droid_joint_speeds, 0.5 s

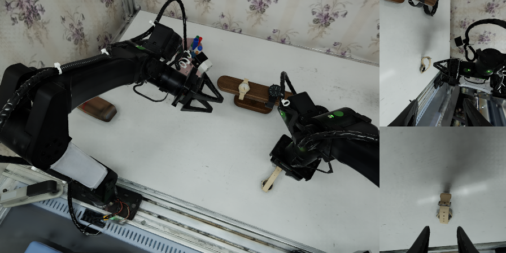R joints 38 89 61 -58 -2 57, 208 -124 79, 5 9 -100, -31 -95 -10, 35. L joints -13 84 57 -34 65 -29, 265 87 188, 1 -92 -39, -3 -39 92, 58. Camera -100 14 714, 47 17 -87, 33 -94 -1

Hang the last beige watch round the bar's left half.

[0.01, 0.05, -0.07, 0.12, 0.01, 0.01, 0.64, 0.00, 0.00, 0.00, 0.00, 0.00, 0.00, 0.37]
